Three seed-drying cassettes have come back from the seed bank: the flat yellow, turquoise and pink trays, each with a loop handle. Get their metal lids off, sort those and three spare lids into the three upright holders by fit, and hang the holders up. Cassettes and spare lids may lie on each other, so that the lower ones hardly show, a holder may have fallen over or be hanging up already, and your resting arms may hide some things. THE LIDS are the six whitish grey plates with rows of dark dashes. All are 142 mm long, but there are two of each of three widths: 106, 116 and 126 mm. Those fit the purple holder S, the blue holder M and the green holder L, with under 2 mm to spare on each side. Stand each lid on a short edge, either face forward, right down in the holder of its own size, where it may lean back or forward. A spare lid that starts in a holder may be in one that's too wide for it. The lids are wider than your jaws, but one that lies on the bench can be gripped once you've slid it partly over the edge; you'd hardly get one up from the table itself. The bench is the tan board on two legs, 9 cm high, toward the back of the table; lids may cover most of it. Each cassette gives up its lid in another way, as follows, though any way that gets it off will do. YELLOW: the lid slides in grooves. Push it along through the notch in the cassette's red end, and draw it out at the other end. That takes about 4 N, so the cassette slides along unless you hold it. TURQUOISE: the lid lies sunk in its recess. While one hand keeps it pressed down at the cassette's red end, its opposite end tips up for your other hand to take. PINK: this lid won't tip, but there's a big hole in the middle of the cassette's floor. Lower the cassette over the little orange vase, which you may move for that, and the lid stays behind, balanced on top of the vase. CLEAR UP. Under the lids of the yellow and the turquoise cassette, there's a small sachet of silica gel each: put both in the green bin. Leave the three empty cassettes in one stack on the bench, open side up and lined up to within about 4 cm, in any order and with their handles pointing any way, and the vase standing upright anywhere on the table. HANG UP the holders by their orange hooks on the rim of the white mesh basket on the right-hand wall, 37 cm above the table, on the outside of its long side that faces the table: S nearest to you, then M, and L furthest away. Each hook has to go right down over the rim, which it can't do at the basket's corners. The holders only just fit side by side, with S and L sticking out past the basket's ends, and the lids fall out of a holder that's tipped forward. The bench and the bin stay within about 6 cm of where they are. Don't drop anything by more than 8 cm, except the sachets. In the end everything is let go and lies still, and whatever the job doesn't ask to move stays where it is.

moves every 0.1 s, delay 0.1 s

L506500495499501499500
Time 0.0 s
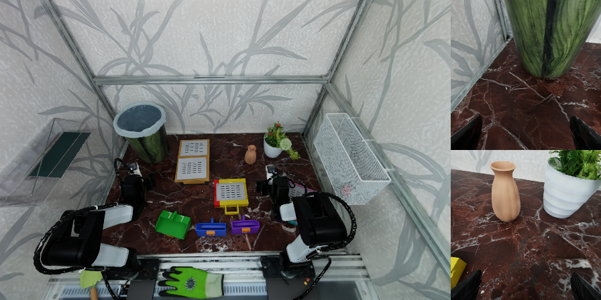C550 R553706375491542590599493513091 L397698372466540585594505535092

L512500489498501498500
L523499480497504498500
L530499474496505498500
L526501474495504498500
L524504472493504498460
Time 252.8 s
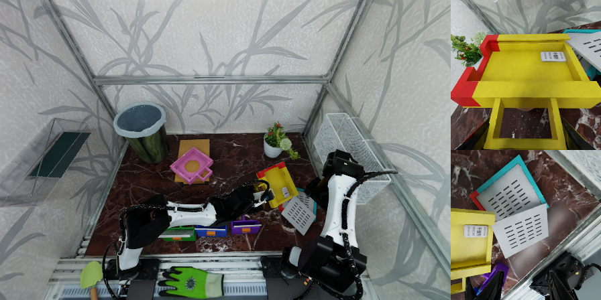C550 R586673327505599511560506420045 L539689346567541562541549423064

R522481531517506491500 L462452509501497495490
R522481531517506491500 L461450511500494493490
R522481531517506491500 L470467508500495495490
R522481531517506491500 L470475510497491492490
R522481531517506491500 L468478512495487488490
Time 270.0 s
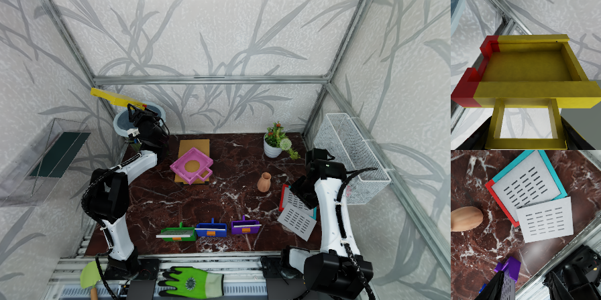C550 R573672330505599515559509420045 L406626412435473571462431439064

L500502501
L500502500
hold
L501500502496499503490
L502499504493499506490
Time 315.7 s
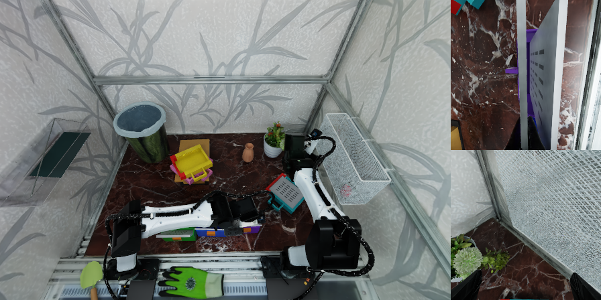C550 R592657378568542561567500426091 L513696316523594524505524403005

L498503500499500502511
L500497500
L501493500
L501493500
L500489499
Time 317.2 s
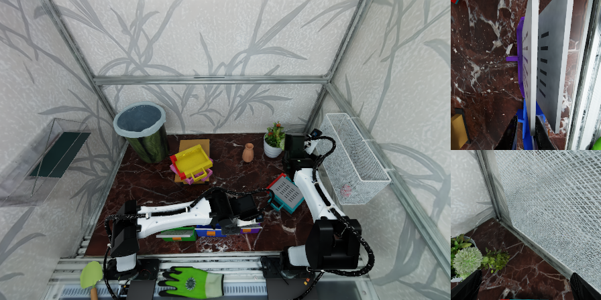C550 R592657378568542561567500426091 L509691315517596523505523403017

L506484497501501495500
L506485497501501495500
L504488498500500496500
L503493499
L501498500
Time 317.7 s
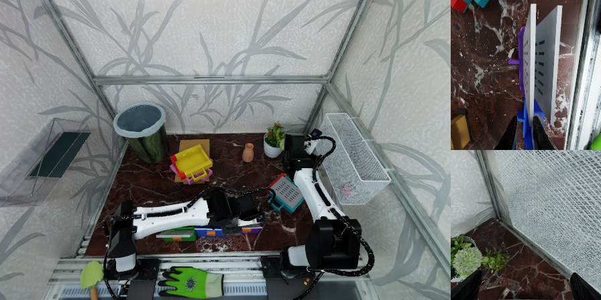C550 R592657378568542561567500426091 L510687314521595524505523403017

hold
L499502499
L499502500
L499502500
L499502500
hold
L500502501
L500502500
hold
L499497500
L498493500
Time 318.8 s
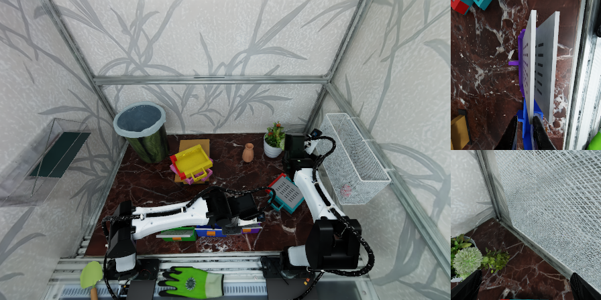C550 R592657378568542561567500426091 L510686314521595523505523403017

L499483500500498500500
L501475500500497498500
L511477509499492493500
L519486517499488490500
L527499524499486489540
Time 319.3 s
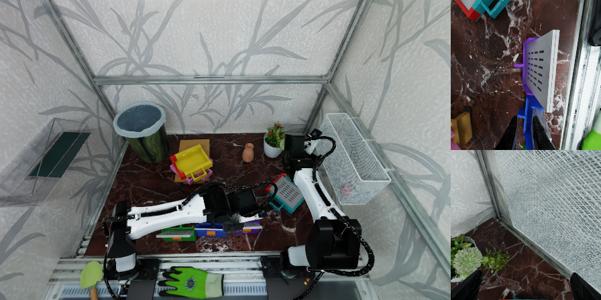C550 R592657378568542561567500426091 L512678315525594524510522403017

L534509531499485488540
L536516531499486489540
L538520530500487488535
L541518530501487487525
L544517530501487485508
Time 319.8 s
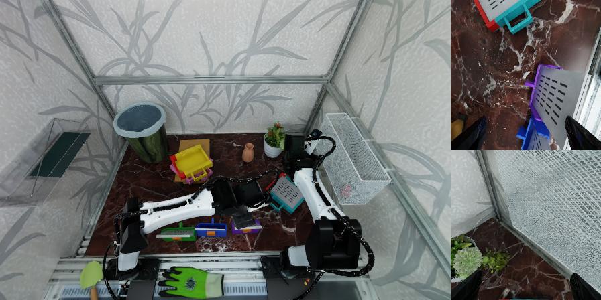C550 R592657378568542561567500426091 L521681323531591528529519406086

L545519532502487485500
L544522532502486485500
L543522532503486485500
L543523531503486484500
L543523531504485484500
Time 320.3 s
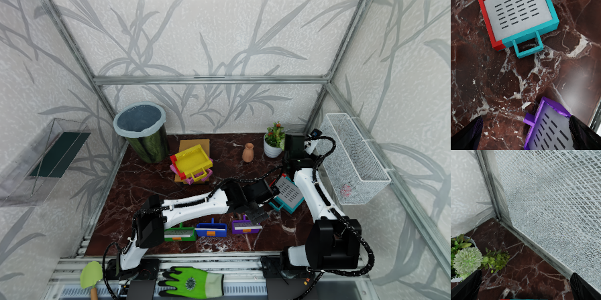C550 R592657378568542561567500426091 L535691332539586532545513411090

L543522530504485484500
L542522528505485484500
L538522524505487485500
L534519520505489486500
L531515517505490487500
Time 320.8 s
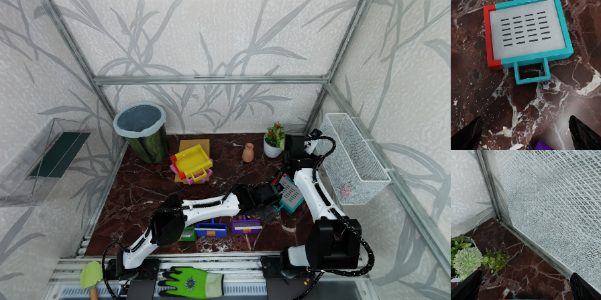C550 R592657378568542561567500426091 L547702338545580539559506420090

L525508515505492489500
L522506512505494491500
L519506509505495492500
L518508507505496493500
L516511506504497495500
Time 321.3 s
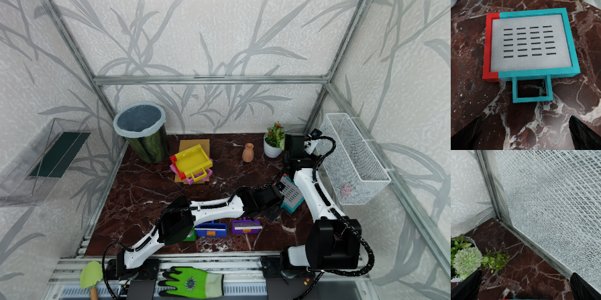C550 R592657378568542561567500426091 L552706342548576544565502424090

L515512505504497495500
L515511506504498495500
L514510506504498495500
L513509505504498496500
L512507504504498496500
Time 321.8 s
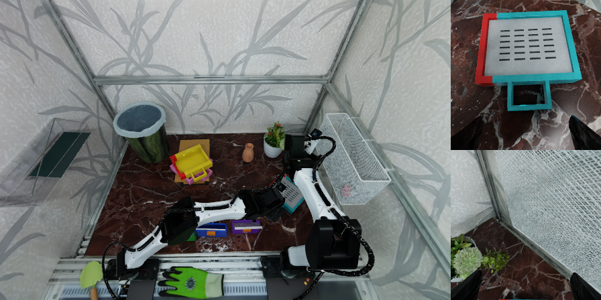C550 R592657378568542561567500426091 L555709342550574545567501425090

L510504504504498497500
L509503504504498497500
L509502504504499497500
L508503504503499498500
L506503503503499498500
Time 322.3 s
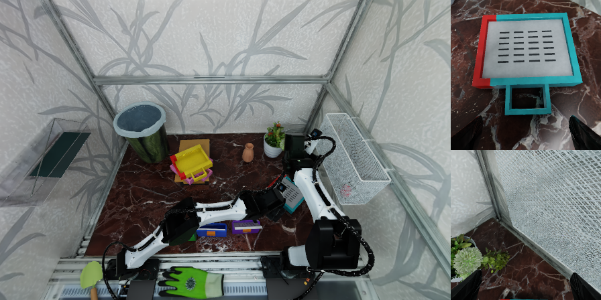C550 R592657378568542561567500426091 L556710343551572547567500426090

L504502502
L502500501
hold
L499502500
L498503500
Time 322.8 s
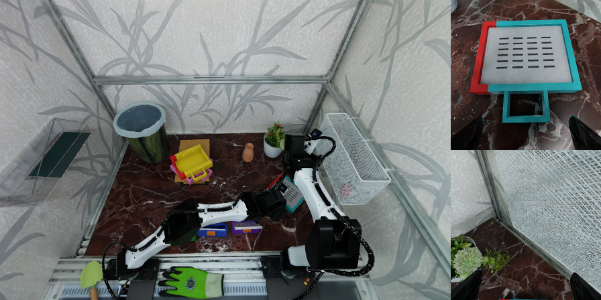C550 R592657378568542561567500426091 L558710344552570549568501427090

L498503500
L498503499
L498503499
L498503500
L498503500
L498503500
L500506501
L502509502
L504516505
L508519508
L511517511
L514512511501500497500
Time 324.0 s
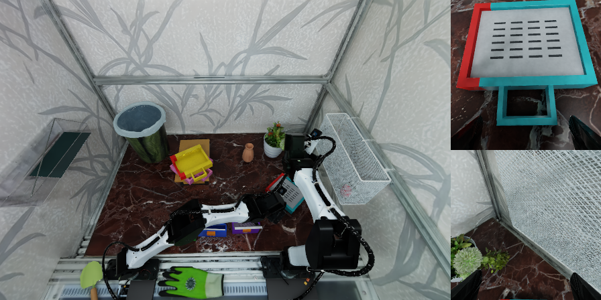C550 R592657378568542561567500426091 L558718344549573548568502427090

L513505511501500496500
L511500511501500496500
L507496509
L504496508
L502496507500500499460
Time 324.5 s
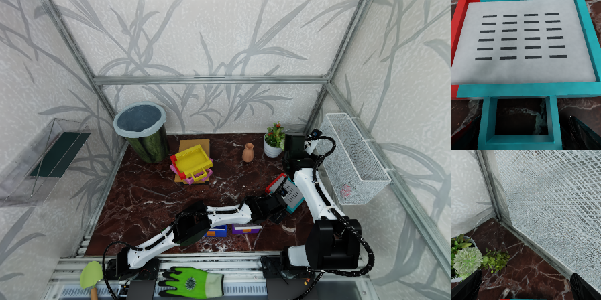C550 R592657378568542561567500426091 L561722345550571549568502427090

L502496506500500499460
L502495506500500499479
L502496506500500499487
L501496505500500499487
L501496504500500499487
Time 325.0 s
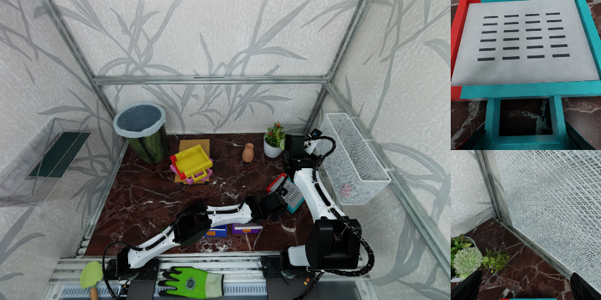C550 R592657378568542561567500426091 L561722346551571549568501427064

L500490502
L501485501
L501473499500501500490
L500462498500502500490
L491458497500506499490
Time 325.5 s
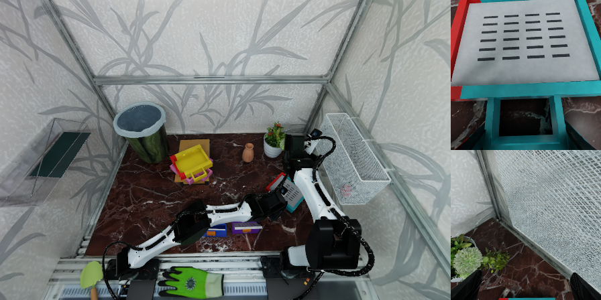C550 R592657378568542561567500426091 L561721346549573548568502427064

L483456497500509498490
L470458500501510497490
L465460505502509496490
L467463507503508493490
L470465510504508491490
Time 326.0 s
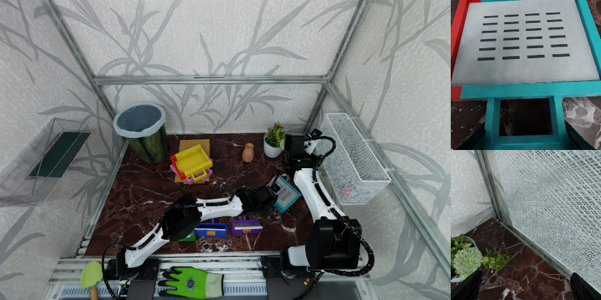C550 R592657378568542561567500426091 L548718347547578541562503422064

L471466510504508490490
L471466510505508490490
L484465507505507490490
L485466507505507490490
L483468507506508489490
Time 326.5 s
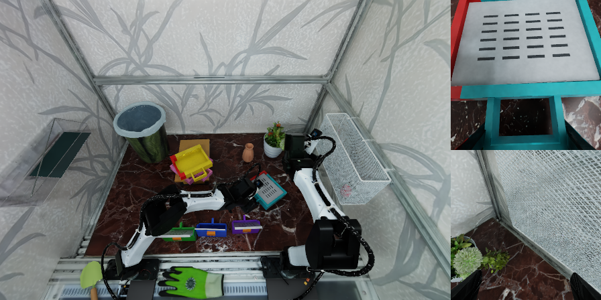C550 R592657378568542561567500426091 L531718352549578538558502419064

L474470507505508489490
L483468508506506489490
L483470510506505489490
L484473508506506489490
L481476505506506490490
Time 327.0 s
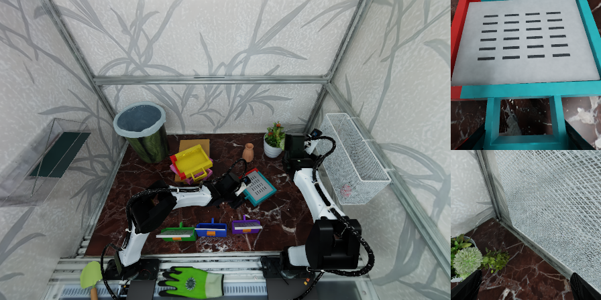C550 R592657378568542561567500426091 L518718356552578536556501417064

L483475507506506490490
L493474505506504491490
L497475503506504491490
L499476501505504491490
L497477500505503491490
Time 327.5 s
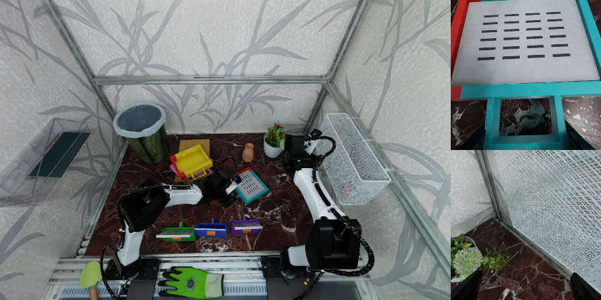C550 R592657378568542561567500426091 L509719358554577535554501416064

L497477502505502492490
L498478502505502493490
L499478501504502493490
L498479500504502493490
L497480500504502493490
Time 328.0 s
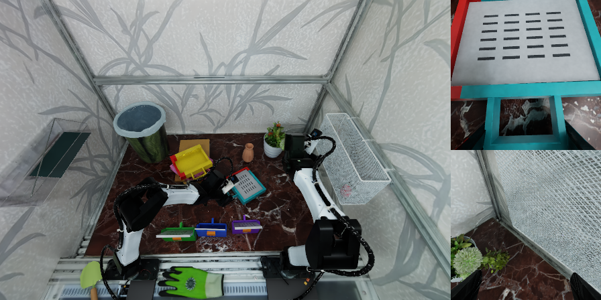C550 R592657378568542561567500426091 L506720359554576535553501415064

L499480500504502493490
L502480499504502493490
L504479498503502493490
L505479498503502493490
L505479497503502494490
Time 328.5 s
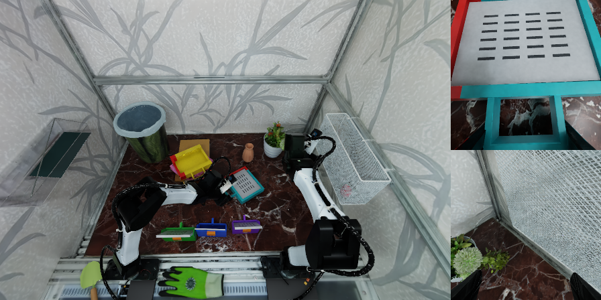C550 R592657378568542561567500426091 L504720360555576536553501415064

L505479497503502494490
L506480499504501494490
L506483501503501495490
L505491501502501496490
L503498499
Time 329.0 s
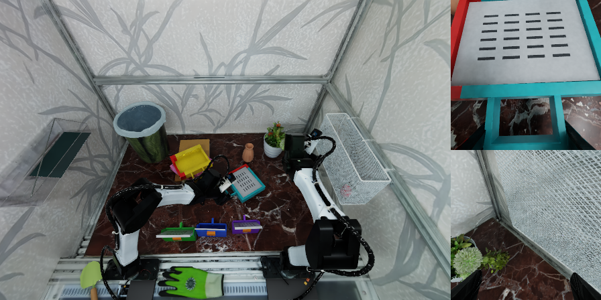C550 R592657378568542561567500426091 L504715360559572537553501415064

hold
L500502499
hold
hold
R496502501498495497500 L500504499500501501490
R492503502496490495500 L499508499501502501490
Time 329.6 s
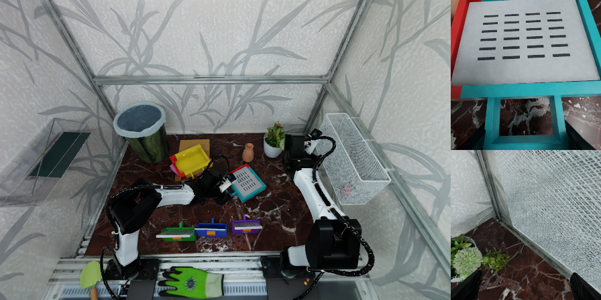C550 R592657378568541561567500426091 L505715359560571537552501415064

R486507502495484491500 L497516498
R481508499494479489500 L495524498
R478505499496476487500 L495527498
R476500501499475486500 L496528500
R475499502501474486500 L496525501499501503490
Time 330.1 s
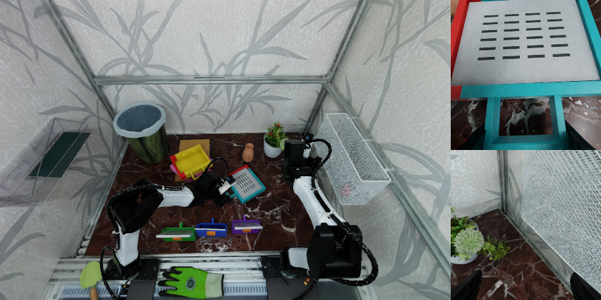C550 R588662377560540569579486440091 L504717358561570537551501414064

R474500502501474486500 L496520501499500503490
R474500502501474485500 L496516501499500503528
R473499502502474485500 L496515501499500503528
R473500501502474485460 L495516500498500503519
R473500500502474485460 L493520498497500505500
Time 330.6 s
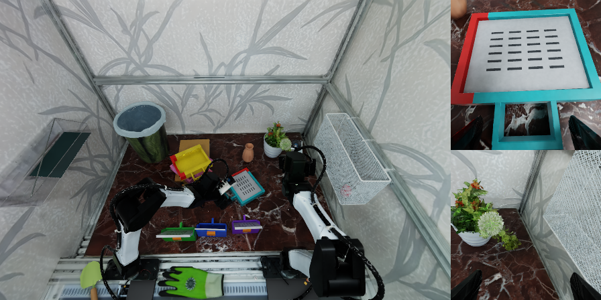C550 R582666376546535581588472462091 L505718359562568538551502414090

R474500499503474485471 L490517495496500506500
R474500498503474485490 L487512494496501506500
R474502497503474484495 L484498491496500506500
R474502497504475484500 L480486489496500505500
R474503496504475484500 L486475493496499506500
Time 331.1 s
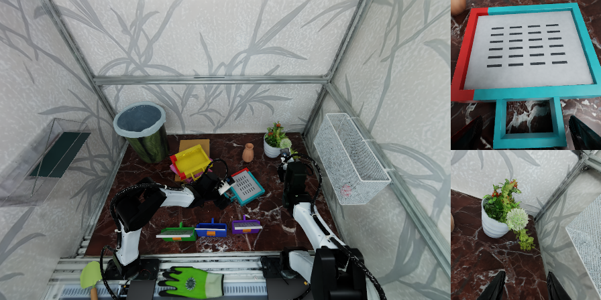C550 R573671374524531592588454492043 L503719359561570537550502414090

R473504495504475484500 L495468501496498507500
R475503494505476485500 L509476512495498510460
R475502494505476485500 L519483520494498512460
R479500495505480488500 L516495517494499513460
R479500494505481488500 L509514517490499516460
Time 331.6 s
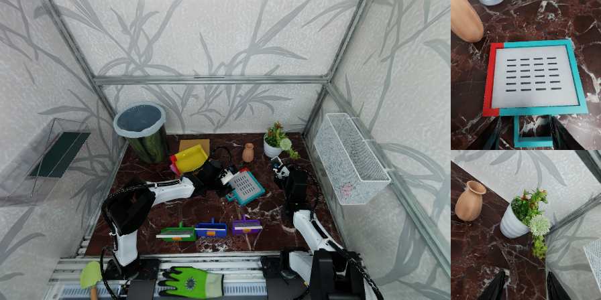C550 R566676372505529596578439515043 L509703366561570538551503414047

R478502493505480488500 L505526516488499518460
R481503493505483490500 L503524515490499516478
R480505492504481489500 L502521519491499515500
R478507491504480488500 L499521523490499515500
R482505492504483490500 L496518519492499513500
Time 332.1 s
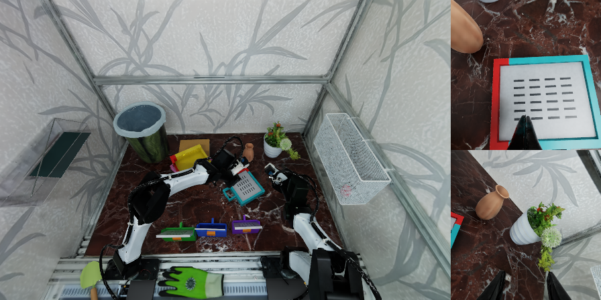C550 R560678370489527596565429527043 L517705375553578533550502413000

R480509491504482489500 L491522515491498512500
R478511490504480488500 L488526508490498513500
R476516489503477486500 L491521506492498510500
R476518487502476485500 L489519499494499509500
R475519486503475485500 L486515493494499508500
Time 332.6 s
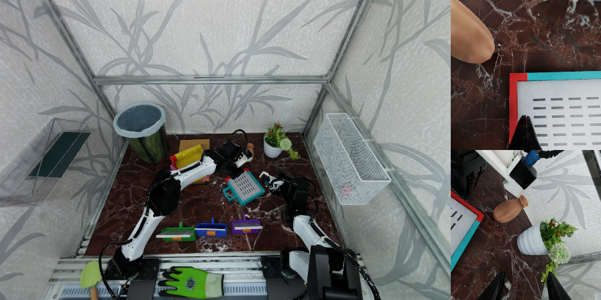C550 R555683367474528592547420538043 L519708385548583530551501414000

R474520485503475485500 L489512494496499507500
R474523483503474485500 L491510495496499506500
R474523482503474485500 L491510496497499506500
R475524480504474485500 L493508497498499505500
R475525479504474486500 L495507498498499503500
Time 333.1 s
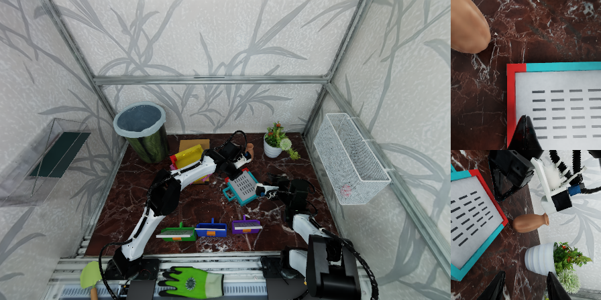C550 R548690364456533583519413545043 L517710383544585527551500414000

R476526478504475487500 L497505499
R478523479504477488500 L499502500
R481518481504480491500
R483516482503482493500 L501498501
R484517482501484495500 L501498501
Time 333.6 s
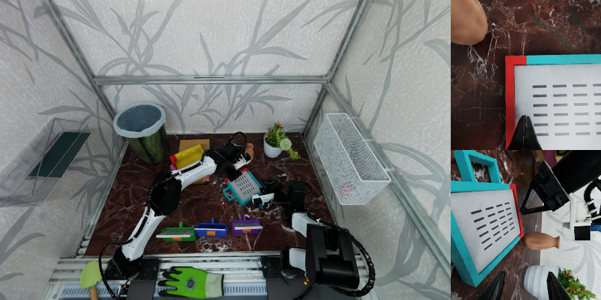C550 R542697360443538573494409541043 L516712382542587526552500414000

R485516483500486496500
R487515484499488497500
R488514484498490498500
R488515484497490498500
R488517484497490499500
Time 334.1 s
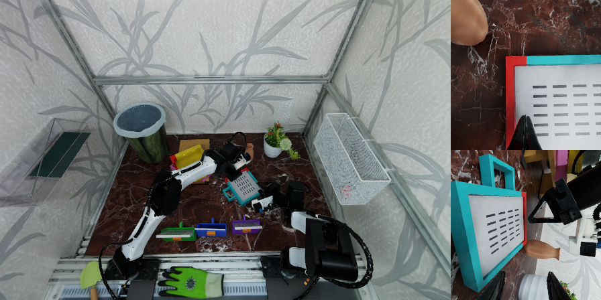C550 R540700358439539569482408536043 L516712382542587526552500414000

R488518484496490499500
R489514485496491501500
R489509487496493501500
R490507487496494502500
R491507488496495503500
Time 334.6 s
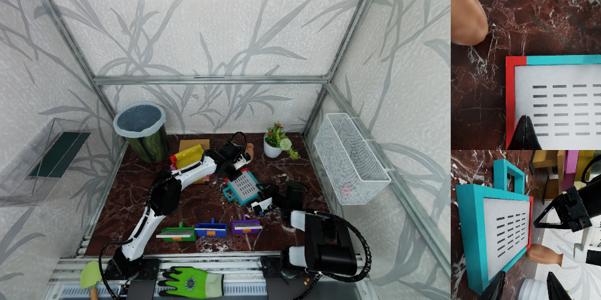C550 R539702357437541566477409535043 L516712382542587526552500414000

R492507488495495503500
R492507488495495503500
R493507489496496503500
R495506491496497502500
R496505494497498501500
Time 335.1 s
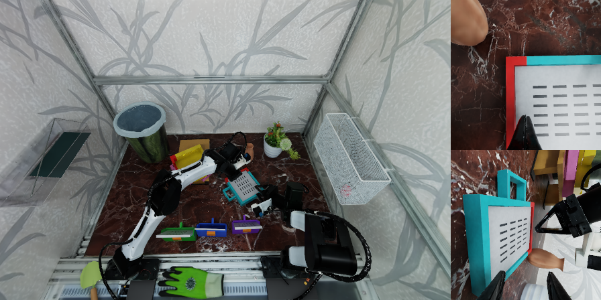C550 R538703355434541563478409536043 L516712382542587526552500414000

R498502498
hold
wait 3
L501503501
L502505501
L502511501
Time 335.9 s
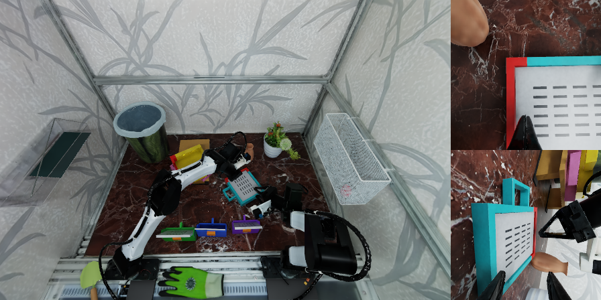C550 R537704354433542561478410538043 L516711383542587526552500415000

L503517501
L502518500
L501520498
L500520497
L499520496
